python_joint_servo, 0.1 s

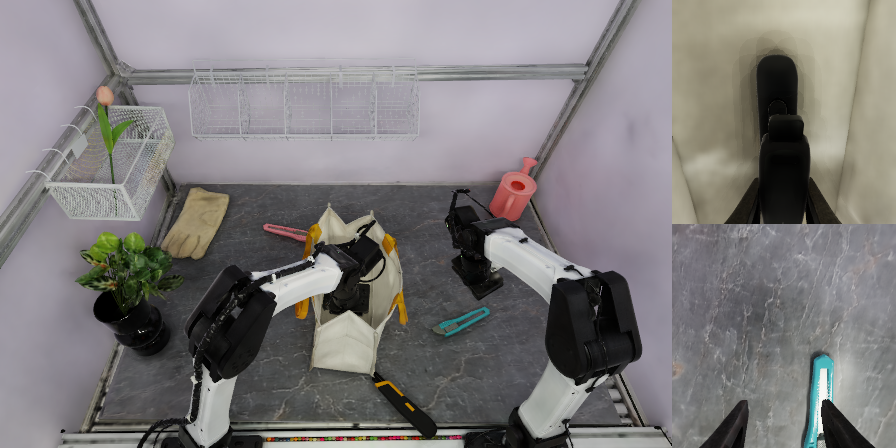R joints 13 102 74 -58 19 76, 338 -286 79, 14 -31 -94, -91 -42 1, 52. L joints -44 114 82 -47 -1 -36, 297 20 37, 13 -12 -98, -14 -99 11, 30. Camera -115 59 866, 63 -1 -77, -1 -100 0
right.servo_j([0.229, 1.776, 1.287, -1.017, 0.335, 1.334])
right.gripper.move(0.052)
left.servo_j([-0.770, 1.988, 1.429, -0.820, -0.015, -0.631])
left.gripper.move(0.030)

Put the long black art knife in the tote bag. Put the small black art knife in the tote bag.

right.servo_j([0.316, 1.688, 1.096, -0.954, 0.339, 1.433])
right.gripper.move(0.053)
left.servo_j([-0.769, 1.987, 1.427, -0.822, -0.017, -0.630])
left.gripper.move(0.046)
